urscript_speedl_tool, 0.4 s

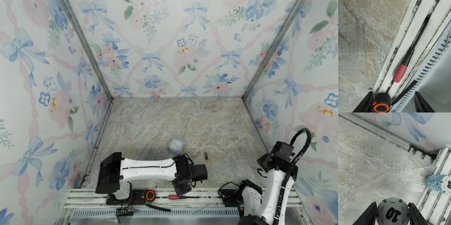R 509 737 239, 44 87 24, 47 0 -89, 39. L 48 762 153, 1 100 -3, 39 -3 -92, 52. Camera 875, 0 77 63, 100 0 0

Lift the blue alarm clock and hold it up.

speedl(in_tool([0.000, 0.000, 0.000, 0.00, 0.00, 0.00]), a=5) # right
rq_move(163) # right
speedl(in_tool([0.039, -0.044, 0.001, -0.06, 0.01, -0.69]), a=5) # left
rq_move(91) # left
